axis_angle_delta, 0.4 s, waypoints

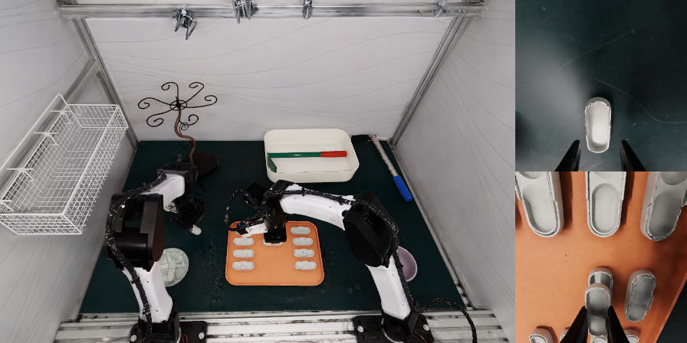R 268 6 41, 0 -1 -100, 100 -1 0, 18. L 329 279 37, 0 -1 -100, 85 -52 1, 37. Camera -142 77 865, 65 -3 -76, -3 -100 1

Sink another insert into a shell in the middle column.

right position: 0.1 -0.1 0.0; rotation: -0.41 -0.59 -0.69 0.6; gripper: 1.3
left position: 0.0 0.3 -0.5; rotation: 0.96 -0.06 0.26 0.5; gripper: 3.9
